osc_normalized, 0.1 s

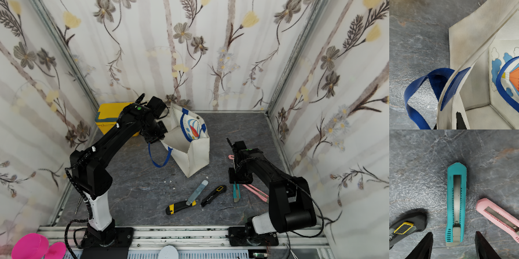R 223 -266 58, -1 0 -100, -3 -100 0, 51. L 376 103 206, 23 -14 -96, 44 -87 23, 13. Camera -126 -51 892, 63 -1 -78, -1 -100 1

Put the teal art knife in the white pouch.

[0.000, 0.000, 0.000, 0.000, 0.000, 0.000, 0.00, 0.000, 0.000, 0.002, -0.003, -0.005, 0.000, 1.00]
